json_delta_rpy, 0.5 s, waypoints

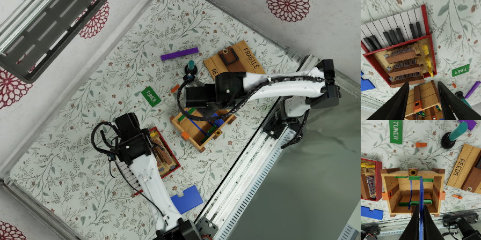R 271 -114 174, 16 -3 -99, -17 -98 0, 6. L 365 120 123, 11 -8 -99, 81 -57 13, 54. Camera 219 106 985, 11 -15 -98, -81 -59 0

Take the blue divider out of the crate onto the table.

{"right": {"position": {"x": 5.5, "y": 7.5, "z": 3.3}, "rotation": {"roll": 5.7, "pitch": -0.4, "yaw": 1.0}, "grip": 0.00}, "left": {"position": {"x": -40.9, "y": -49.3, "z": 48.4}, "rotation": {"roll": -4.0, "pitch": -13.0, "yaw": -23.8}, "grip": 0.84}}
